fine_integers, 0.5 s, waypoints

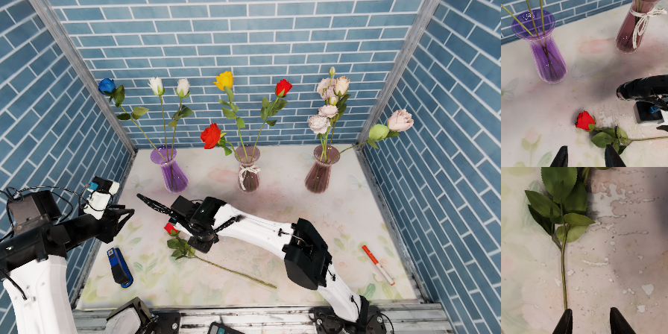R 226 138 112, 12 23 -97, 92 -39 2, 28. L 241 321 300, 71 -35 -62, -44 -90 0, 29. Camera -60 -25 846, 63 0 -78, -2 -100 -2
22647,13765,11245,-24946,-16616,-3386,2822,24122,32091,29951,25871,-6069,12615,2869

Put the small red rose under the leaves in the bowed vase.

19294,12527,8771,-25688,-17296,-1106,2708,24125,32089,29973,25857,-6091,12610,2836
